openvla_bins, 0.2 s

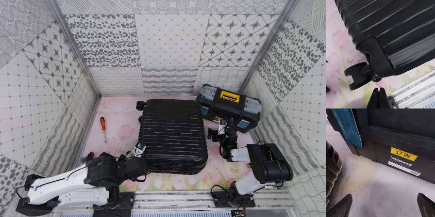R 346 136 954, -2 -41 91, 100 -1 2, 92. L -124 241 663, 16 9 98, 86 47 -19, 0. Camera 895, 0 -62 -78

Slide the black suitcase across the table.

128 128 128 128 128 128 255 127 138 144 119 120 136 0
